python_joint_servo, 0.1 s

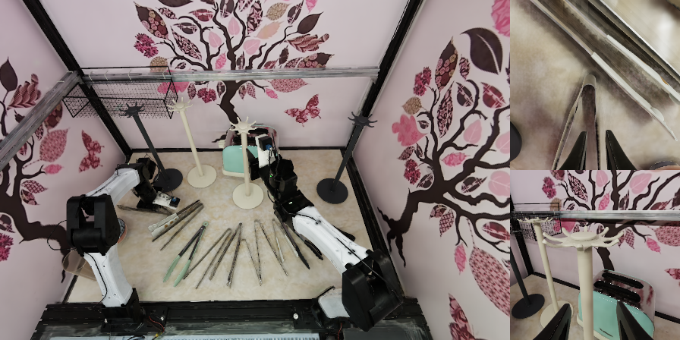R joints 28 81 60 22 5 1, 416 -93 350, 92 40 2, 40 -92 0, 45. L joints 2 117 90 -63 1 102, 384 314 51, 0 0 -100, -98 18 0, 19. Camera -108 -95 883, 64 0 -77, -2 -100 -2
right.servo_j([0.482, 1.409, 1.039, 0.381, 0.079, 0.009])
right.gripper.move(0.045)
left.servo_j([0.028, 2.050, 1.563, -1.095, 0.011, 1.776])
left.gripper.move(0.019)

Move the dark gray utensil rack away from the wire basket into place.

right.servo_j([0.389, 1.357, 0.991, 0.337, 0.083, 0.009])
